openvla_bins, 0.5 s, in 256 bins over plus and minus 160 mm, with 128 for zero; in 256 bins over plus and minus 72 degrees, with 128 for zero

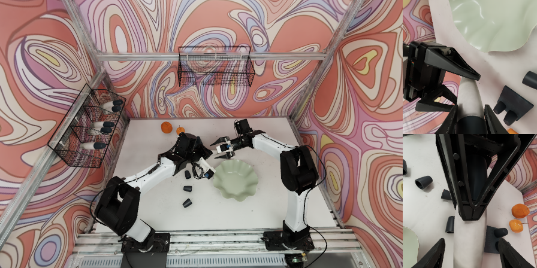R 68 89 896, -89 34 30, -32 -94 14, 63. L 35 99 859, 65 1 76, -59 65 49, 32. Camera 896, -1 -63 -78

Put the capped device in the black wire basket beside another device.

178 122 128 111 164 143 172 76 128 77 115 119 111 0
